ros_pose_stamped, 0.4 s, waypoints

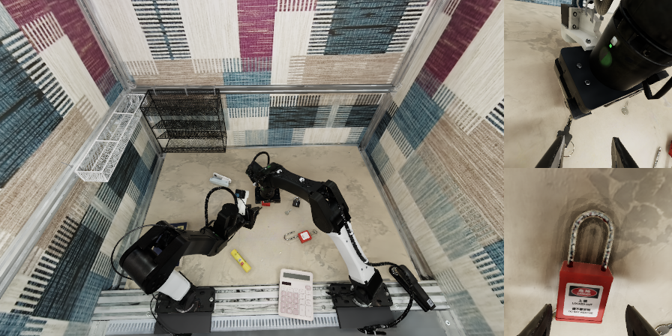R 379 -6 32, 14 -5 -99, 0 -100 5, 61. L 307 61 100, 70 -59 -41, -48 -81 34, 40. Camera -118 64 884, 63 0 -77, -3 -100 -2
right_pose: {position: {x: 0.3793, y: -0.0061, z: 0.0323}, orientation: {x: 0.997, y: 0.002, z: 0.068, w: 0.027}}
right_gripper: {position: 0.0612}
left_pose: {position: {x: 0.3072, y: 0.0611, z: 0.1005}, orientation: {x: 0.829, y: -0.133, z: 0.467, w: 0.278}}
left_gripper: {position: 0.0397}

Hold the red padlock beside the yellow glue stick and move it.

right_pose: {position: {x: 0.3236, y: -0.0644, z: 0.0897}, orientation: {x: 0.938, y: 0.343, z: 0.037, w: 0.007}}
right_gripper: {position: 0.0615}
left_pose: {position: {x: 0.2277, y: 0.0218, z: 0.1257}, orientation: {x: 0.703, y: -0.425, z: 0.481, w: 0.305}}
left_gripper: {position: 0.0404}
